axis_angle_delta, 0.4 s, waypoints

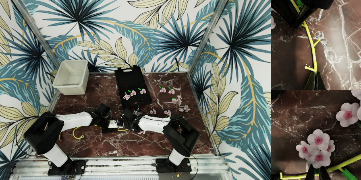R 240 -61 18, 32 16 -93, -23 -94 -24, 9. L 215 43 14, -7 -55 -83, -99 11 0, 4. Camera -99 -74 880, 60 -2 -80, -2 -100 1

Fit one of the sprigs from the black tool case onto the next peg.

right position: -3.2 -0.2 -0.9; rotation: -0.10 0.86 0.51 6.3; gripper: 0.3
left position: 2.3 0.4 -0.3; rotation: 0.34 -0.46 0.82 5.7; gripper: 0.0
